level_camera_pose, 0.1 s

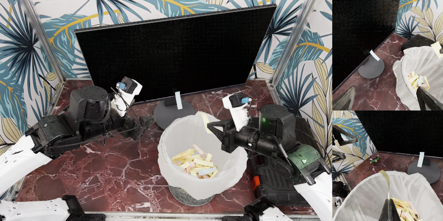R 129 537 394, -73 34 59, 68 29 68, 0. L -71 506 428, 66 39 64, 69 0 -72, 92. Camera 867, 0 76 65, 100 0 0
R532634349427534559568529568000 L482626357566539564569500428092

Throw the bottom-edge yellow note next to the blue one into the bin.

R535634345430538561571526566000 L482627357566540564569500428092
